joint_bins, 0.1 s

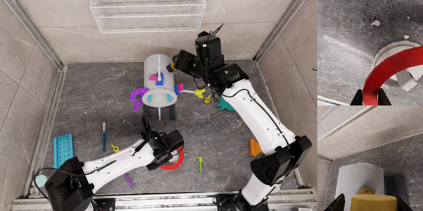R joints 25 108 109 -35 -2 40, 496 -75 296, 72 38 -58, 0 -83 -55, 63. L joints -57 102 72 -60 -1 -85, 170 29 66, 0 -1 -100, 45 -89 1, 18. Camera 33 30 838, 45 -2 -89, -4 -100 0

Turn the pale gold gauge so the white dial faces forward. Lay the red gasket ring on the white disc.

128 123 126 124 128 128 175 128 130 123 135 128 128 12
